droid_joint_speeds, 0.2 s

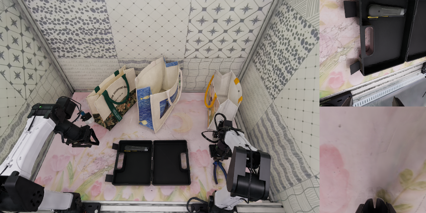R joints -12 89 50 -50 0 -13, 240 -357 31, 0 0 -100, 0 -100 0, 23. L joints -1 81 82 -90 26 -1, 223 228 218, -1 -46 -89, 0 -89 46, 43. Camera -112 -74 885, 63 2 -77, 1 -100 -1

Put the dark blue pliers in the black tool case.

[0.43, -0.24, 0.58, -0.75, -0.01, 0.45, 1.00, 0.00, 0.00, 0.00, 0.00, 0.00, 0.00, 0.55]
